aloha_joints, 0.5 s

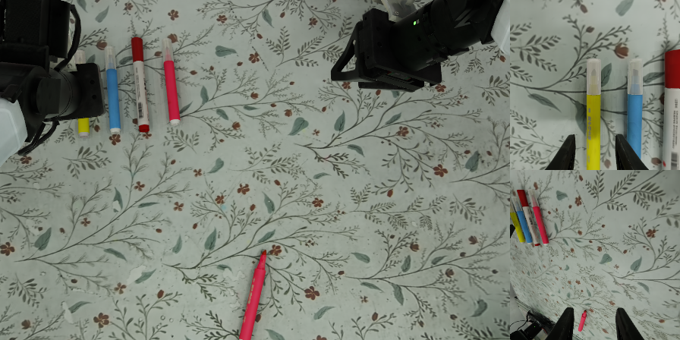R joints 6 117 100 -66 -30 18, 415 -175 137, 10 50 -86, -14 -85 -51, 35. L joints -15 127 94 -36 -6 -12, 493 182 41, 39 -1 -92, -5 -100 -1, 36. Camera 154 -6 750, 26 -5 -97, -17 -99 0
[-0.269, 2.216, 1.646, -0.620, -0.101, -0.210, 0.38, 0.102, 2.039, 1.752, -1.144, -0.527, 0.314, 0.38]

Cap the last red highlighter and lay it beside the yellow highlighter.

[-0.383, 1.974, 1.454, -0.664, -0.110, -0.255, 0.38, 0.081, 2.146, 1.922, -1.323, -0.405, 0.162, 0.39]
